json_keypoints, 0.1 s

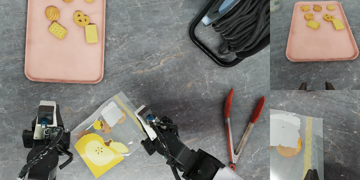R 270 19 34, 53 44 -73, 65 -76 1, 2. L 301 264 116, 85 -6 -53, -7 -100 -1, 24. Camera 293 209 854, 8 -21 -98, -1 -98 20
{"right": {"points": [206.3, -33.9, 120.8, 262.6, 27.2, 33.6, 276.7, 10.6, 33.7]}, "left": {"points": [198.9, 270.5, 179.3, 299.1, 241.8, 115.9, 302.3, 285.6, 116.4]}}

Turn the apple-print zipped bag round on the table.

{"right": {"points": [189.6, -27.6, 125.5, 262.4, 16.5, 40.3, 270.7, -1.6, 40.3]}, "left": {"points": [185.1, 250.3, 188.9, 276.5, 217.2, 115.4, 282.2, 259.5, 115.9]}}
